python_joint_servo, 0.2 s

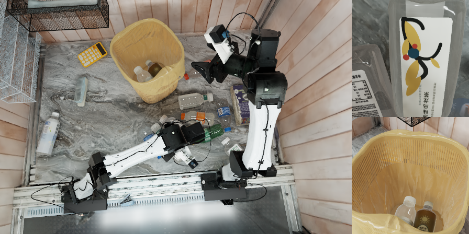R joints -3 97 136 -76 -46 -27, 365 -203 469, 58 70 -42, 76 -65 -4, 79. L joints -71 128 126 -86 -5 74, 159 -104 142, 9 0 -100, -59 81 -6, 94. Camera 21 -95 1075, 26 -2 -97, -8 -100 0
right.servo_j([-0.045, 1.700, 2.380, -1.334, -0.810, -0.472])
right.gripper.move(0.079)
left.servo_j([-1.236, 2.235, 2.203, -1.507, -0.082, 1.283])
left.gripper.move(0.094)

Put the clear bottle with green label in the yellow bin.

right.gripper.move(0.080)
left.servo_j([-1.242, 2.249, 2.216, -1.548, -0.072, 1.288])
